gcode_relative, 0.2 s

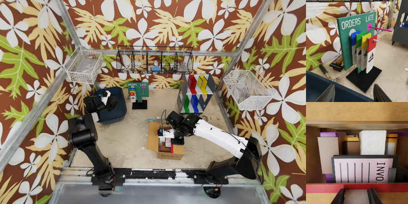R 171 -81 142, 2 18 -98, 100 -7 1, 31. L 460 316 181, 68 -72 -13, -73 -69 -1, 50. Camera -130 44 880, 63 0 -77, 1 -100 1

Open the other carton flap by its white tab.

T1 G91 G1 X0.0 Y0.0 Z0.0 A0.0 B0.0 C0.0 S26.1
T2 G91 G1 X0.0 Y0.0 Z0.0 A0.0 B0.0 C0.0 S50.4
